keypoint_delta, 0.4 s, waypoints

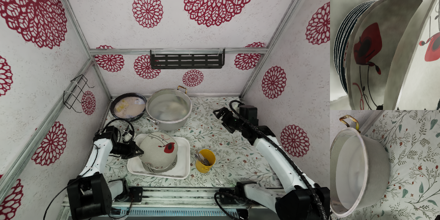R 296 624 462, -32 58 74, 66 71 -27, 94. L -149 720 305, 74 67 10, 67 -74 5, 6. Camera 857, -2 76 64, 100 2 0

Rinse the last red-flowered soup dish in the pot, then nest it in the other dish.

R500500500497497501503503499 L502498499500498499509490500
